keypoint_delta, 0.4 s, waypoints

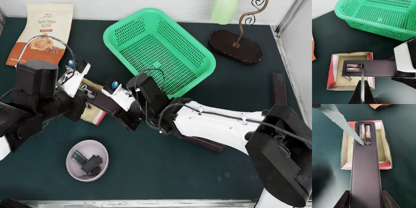R -80 645 319, -64 68 35, 49 1 87, 47. L -172 560 323, 30 70 65, 87 8 -48, 4. Camera 728, 4 88 47, 100 -5 0

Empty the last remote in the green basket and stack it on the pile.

R501502498528505543483503461 L491498514510499493518504488
